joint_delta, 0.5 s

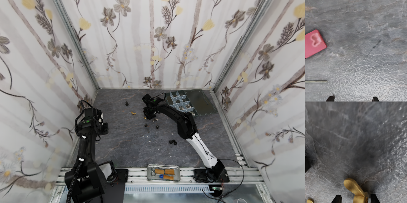R joints 41 151 138 -58 -7 100, 418 100 21, 15 30 -94, -82 -50 -29, 27. L joints 20 64 50 -55 5 8, 237 376 137, 37 5 -93, 17 -98 1, 40. Camera -130 69 884, 63 -1 -77, 0 -100 2

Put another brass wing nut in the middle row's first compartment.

R501499503488500504499 L500500500500500500501
